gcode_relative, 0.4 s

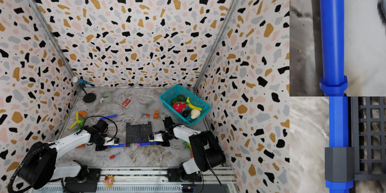R 195 -156 14, -4 49 -87, 100 7 -1, 16. L 168 194 23, 0 -20 -98, -100 -7 1, 15. Camera -114 -55 889, 64 -1 -76, 0 -100 1

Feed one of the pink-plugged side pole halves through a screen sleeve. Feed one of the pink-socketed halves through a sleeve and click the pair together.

T1 G91 G1 X0.0 Y0.0 Z0.0 A0.0 B0.0 C0.0 S0.0
T2 G91 G1 X0.6 Y-8.2 Z0.1 A0.0 B0.0 C0.0 S0.0
